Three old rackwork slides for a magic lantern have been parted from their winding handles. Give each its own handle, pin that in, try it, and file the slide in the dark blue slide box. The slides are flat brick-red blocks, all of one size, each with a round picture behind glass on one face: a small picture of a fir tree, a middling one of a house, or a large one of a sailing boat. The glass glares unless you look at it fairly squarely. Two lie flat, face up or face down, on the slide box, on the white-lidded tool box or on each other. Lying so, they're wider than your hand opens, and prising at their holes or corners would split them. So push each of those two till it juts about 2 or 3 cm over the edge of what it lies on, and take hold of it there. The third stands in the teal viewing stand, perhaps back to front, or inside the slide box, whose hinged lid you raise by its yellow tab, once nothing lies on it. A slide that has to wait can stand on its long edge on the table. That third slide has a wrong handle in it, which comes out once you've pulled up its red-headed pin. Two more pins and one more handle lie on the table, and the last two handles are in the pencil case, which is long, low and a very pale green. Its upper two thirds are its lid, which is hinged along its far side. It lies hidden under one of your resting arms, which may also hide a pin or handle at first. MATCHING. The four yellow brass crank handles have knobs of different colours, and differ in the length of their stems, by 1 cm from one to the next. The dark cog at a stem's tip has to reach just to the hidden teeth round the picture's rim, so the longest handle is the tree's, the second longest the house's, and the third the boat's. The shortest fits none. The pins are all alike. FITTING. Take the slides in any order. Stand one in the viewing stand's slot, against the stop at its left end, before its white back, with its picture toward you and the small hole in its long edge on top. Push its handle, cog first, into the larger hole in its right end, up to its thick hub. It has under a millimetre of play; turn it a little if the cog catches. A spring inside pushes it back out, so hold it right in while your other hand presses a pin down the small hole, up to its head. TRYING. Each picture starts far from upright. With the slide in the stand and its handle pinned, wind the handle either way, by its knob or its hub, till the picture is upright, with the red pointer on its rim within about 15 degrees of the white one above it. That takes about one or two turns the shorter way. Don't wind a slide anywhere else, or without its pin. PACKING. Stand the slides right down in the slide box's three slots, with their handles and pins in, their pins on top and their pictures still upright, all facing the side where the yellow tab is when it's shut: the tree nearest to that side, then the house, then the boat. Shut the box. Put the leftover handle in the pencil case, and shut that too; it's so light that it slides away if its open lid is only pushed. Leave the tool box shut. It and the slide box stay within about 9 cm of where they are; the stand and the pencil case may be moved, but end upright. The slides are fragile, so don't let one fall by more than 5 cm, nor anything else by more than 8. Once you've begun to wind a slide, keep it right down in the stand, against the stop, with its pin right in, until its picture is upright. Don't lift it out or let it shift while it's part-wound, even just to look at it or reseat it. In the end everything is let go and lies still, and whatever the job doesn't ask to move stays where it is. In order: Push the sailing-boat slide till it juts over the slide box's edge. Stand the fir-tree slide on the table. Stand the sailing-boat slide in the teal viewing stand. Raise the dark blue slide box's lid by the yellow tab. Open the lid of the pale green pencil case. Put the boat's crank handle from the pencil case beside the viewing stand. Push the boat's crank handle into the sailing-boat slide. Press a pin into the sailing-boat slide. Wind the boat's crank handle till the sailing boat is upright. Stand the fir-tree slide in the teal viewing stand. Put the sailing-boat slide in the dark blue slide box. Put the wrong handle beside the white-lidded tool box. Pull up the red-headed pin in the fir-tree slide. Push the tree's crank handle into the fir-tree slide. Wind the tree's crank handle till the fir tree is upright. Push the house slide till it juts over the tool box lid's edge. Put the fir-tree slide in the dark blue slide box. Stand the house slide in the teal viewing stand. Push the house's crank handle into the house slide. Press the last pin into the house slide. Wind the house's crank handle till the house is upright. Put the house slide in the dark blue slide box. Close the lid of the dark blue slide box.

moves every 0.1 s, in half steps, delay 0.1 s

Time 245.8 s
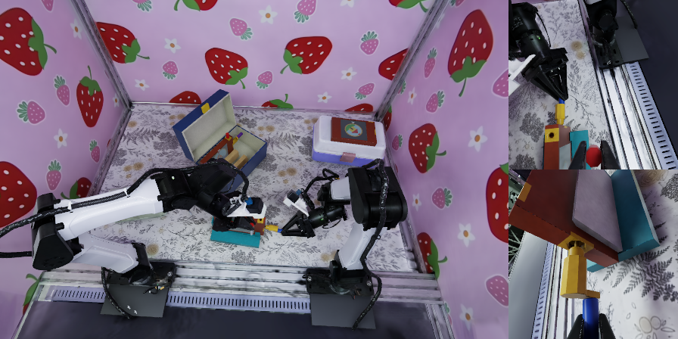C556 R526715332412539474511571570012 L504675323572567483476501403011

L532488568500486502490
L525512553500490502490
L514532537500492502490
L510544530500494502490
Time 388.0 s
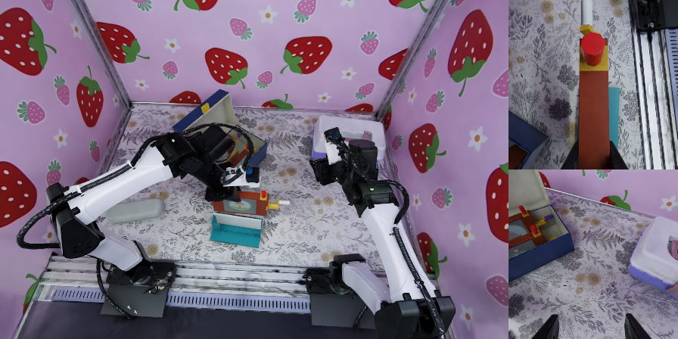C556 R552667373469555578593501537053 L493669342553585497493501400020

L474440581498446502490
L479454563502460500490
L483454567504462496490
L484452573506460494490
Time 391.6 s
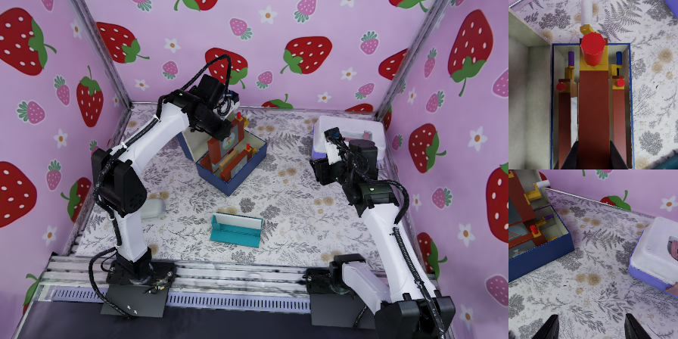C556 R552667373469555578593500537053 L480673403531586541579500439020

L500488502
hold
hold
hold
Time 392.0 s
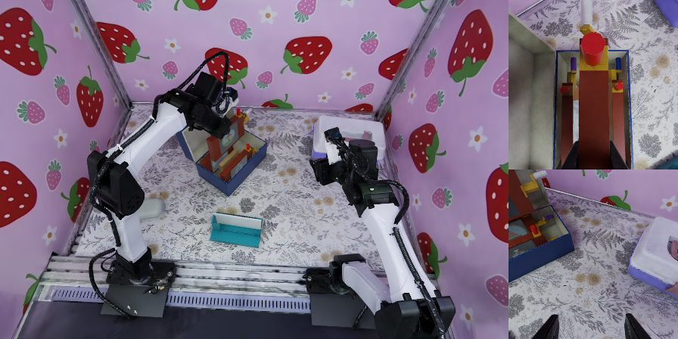C556 R552667373469555578593500537053 L480670403532584543579501439020

hold
L500504500498500500490
L498508500496500498490
L500518502
L500530502
L504542500
L506556496
L504558492
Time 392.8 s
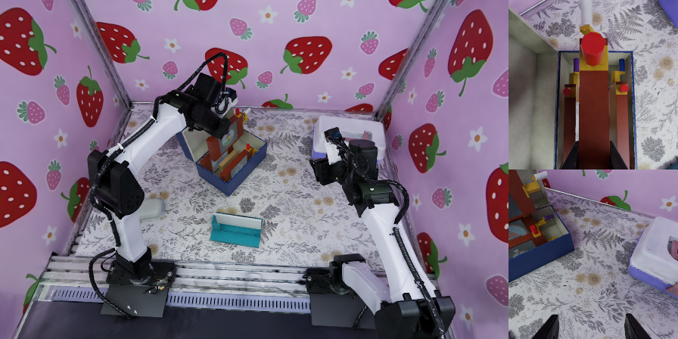C556 R552667373469555578593500537053 L480673404532584543580501440020

L506552494
L506544496
L506538496
L506538496
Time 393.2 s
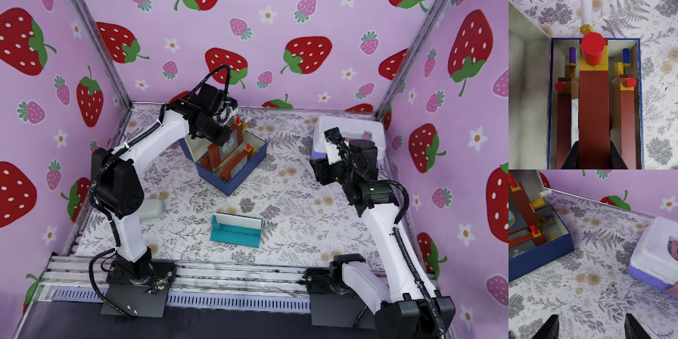C556 R552667373469555578593500537053 L479682404531586541580500440020

L504540494
L504540492
L502538492
L502526492
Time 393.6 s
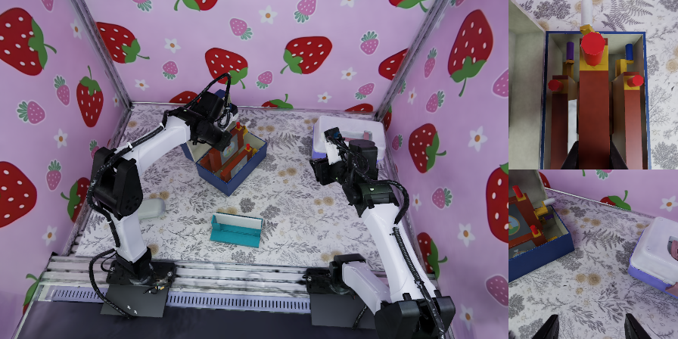C556 R552667373469555578593500537053 L479688404531585542580500440020

L501520490
L499518488
L499518488
L497522486
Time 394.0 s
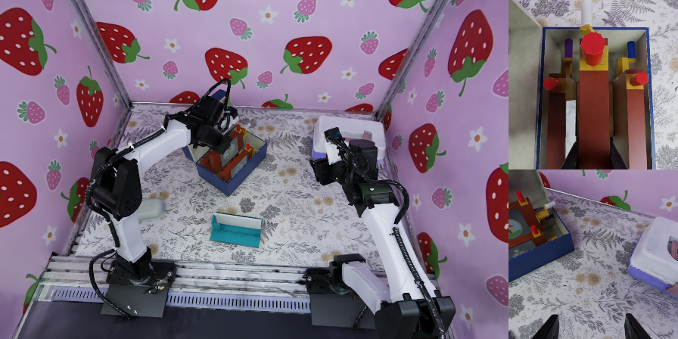C556 R552667373469555578593500537053 L479690404532585542580500440020

L497524484
L495526482
L495522484496502500490
L497514488
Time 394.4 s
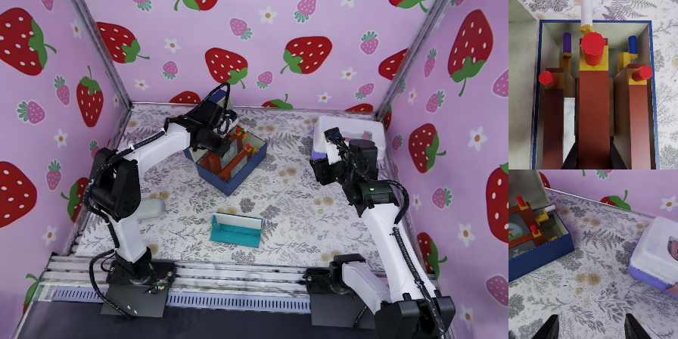C556 R552667373469555578593500537053 L479693403532585542580500440020

L499510490
L499510490
L499510490
L499510488
L499510488
L499508490
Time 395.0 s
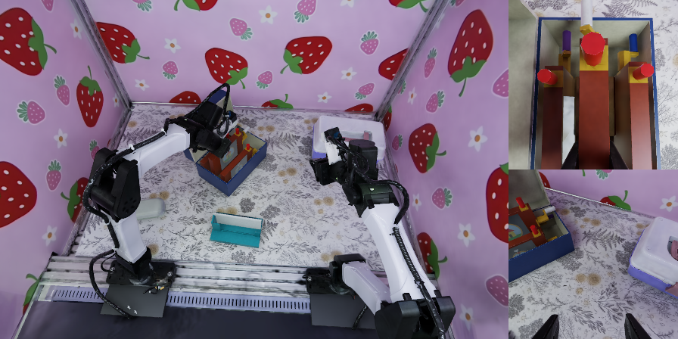C556 R552667373469555578593500537053 L479694402532585542580500440020

L502504494
hold
hold
hold
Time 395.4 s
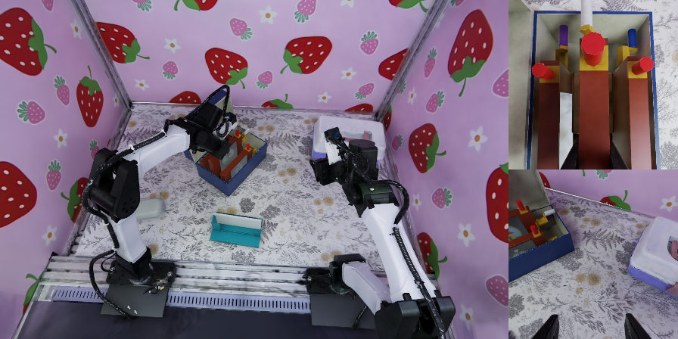C556 R552667373469555578593500537053 L478694401532585541580499439020

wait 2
L502502500
L502506502502500498490
L502510502
L502512500
L502510502
L502510504
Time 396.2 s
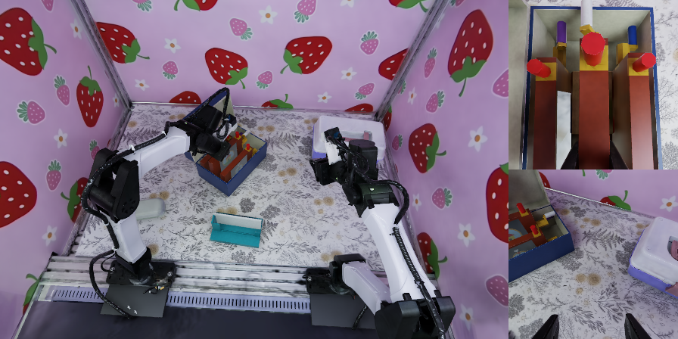C556 R552667373469555578593500537053 L478696401533585541579499439020

L502512504
L502514504
L502516504
L502518504
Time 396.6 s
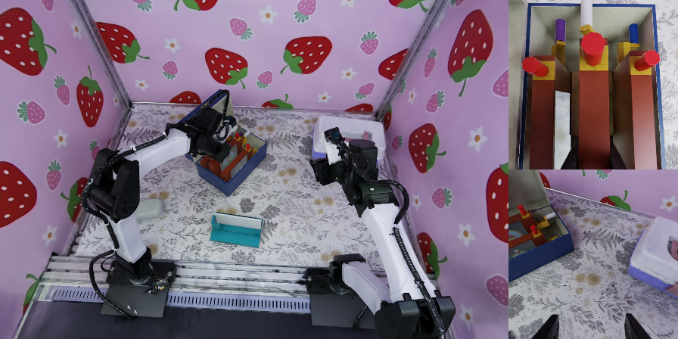C556 R552667373469555578593500537053 L478698401533585542579499439020

L502526504
L502530504
L502532504
L502534500
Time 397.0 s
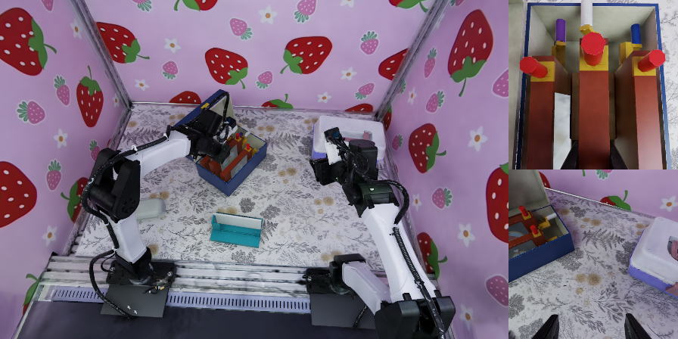C556 R552667373469555578593500537053 L479700401533584543579499439020

L502534500
L502538500
L502538500
L502536500
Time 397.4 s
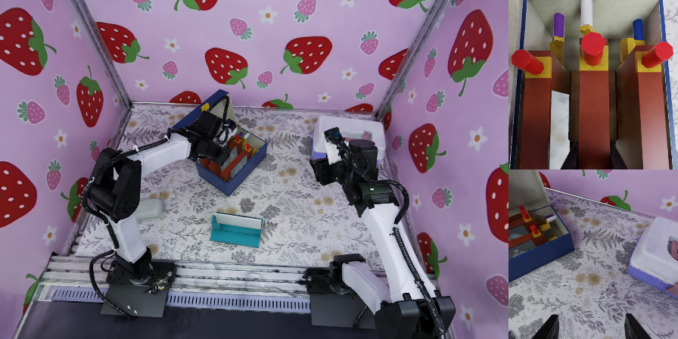C556 R552667373469555578593500537053 L478702401534584543580500439020

L502532500
L502530500494500502490
L502528500494500502490
L502526500494500502490
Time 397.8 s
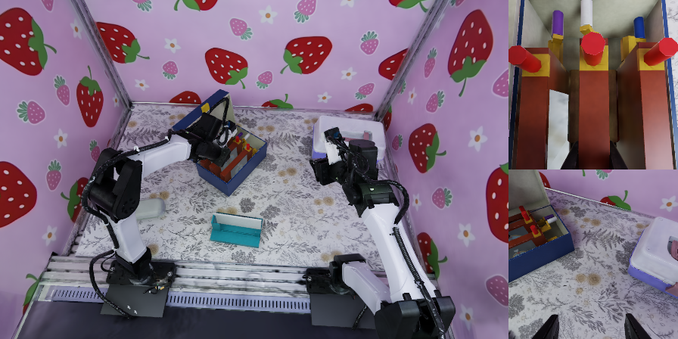C556 R552667373469555578593500537053 L478703401534583544580500439020

L502526500494500502490
L502526500494500502490
L502526500494500502490
L502520500
L502510498
L500506498
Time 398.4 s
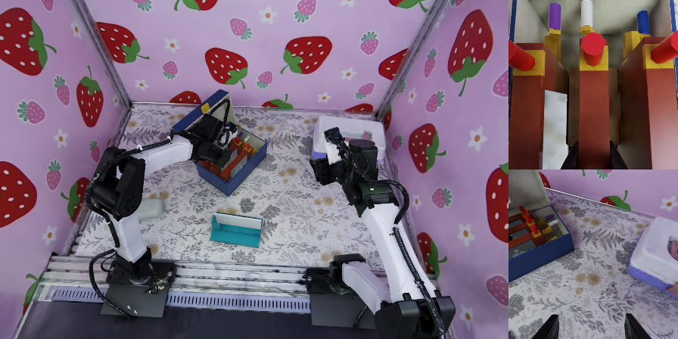C556 R552667373469555578593500537053 L478705401533584543580499439020

L500506498
L500506498
L500506498
L500506498
L500506498
L500506498
L500504498
L500504498
L500504496
L498504496
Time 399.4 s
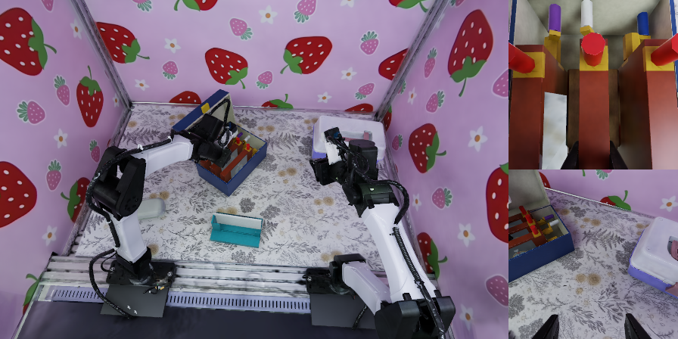C556 R552667373469555578593500537053 L479705402533584543580499439020

L498504496
L498504496498500502514
L498504496498500500512
L498504496498500502510
L496498498
L496492500
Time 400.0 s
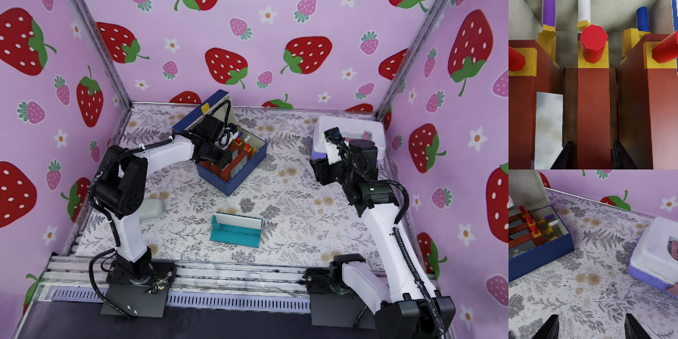C556 R552667373469555578593500537053 L479707401534585541579498439031

L494492500
L494494500
L494494500
L496494500
L496492500
R481498511500494500500 L494474496500500500500
